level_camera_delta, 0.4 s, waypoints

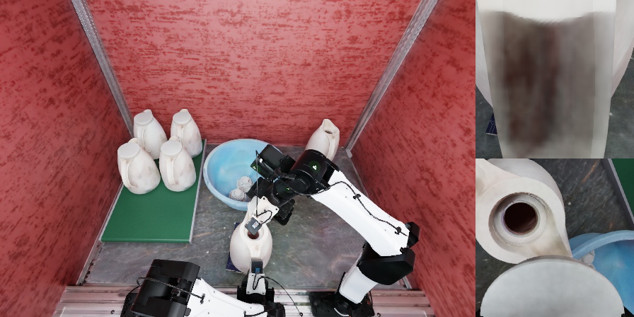R 89 572 323, -28 95 17, -77 -32 55, 76. L 73 755 191, 3 56 83, 100 -1 -3, 24. Camera 867, 2 74 67, 100 -3 0

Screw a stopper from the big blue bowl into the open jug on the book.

R497502475501480498459 L500500500500500500476
